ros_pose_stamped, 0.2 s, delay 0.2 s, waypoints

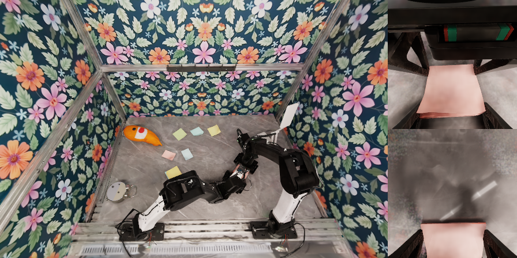R 304 -225 18, -1 -1 -100, -66 -75 1, 74. L 258 -188 13, 65 -59 -47, -67 -74 0, 74. Camera -122 62 893, 64 0 -77, -1 -100 -1
right_pose: {position: {x: 0.3042, y: -0.2253, z: 0.0182}, orientation: {x: 0.937, y: -0.351, z: -0.002, w: 0.003}}
right_gripper: {position: 0.0740}
left_pose: {position: {x: 0.2584, y: -0.1879, z: 0.0128}, orientation: {x: 0.800, y: -0.310, z: 0.480, w: 0.183}}
left_gripper: {position: 0.0744}

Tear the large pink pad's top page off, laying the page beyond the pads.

right_pose: {position: {x: 0.3042, y: -0.2233, z: 0.0322}, orientation: {x: 0.937, y: -0.351, z: -0.001, w: -0.001}}
right_gripper: {position: 0.0712}
left_pose: {position: {x: 0.2584, y: -0.1879, z: 0.0108}, orientation: {x: 0.801, y: -0.314, z: 0.478, w: 0.180}}
left_gripper: {position: 0.0719}
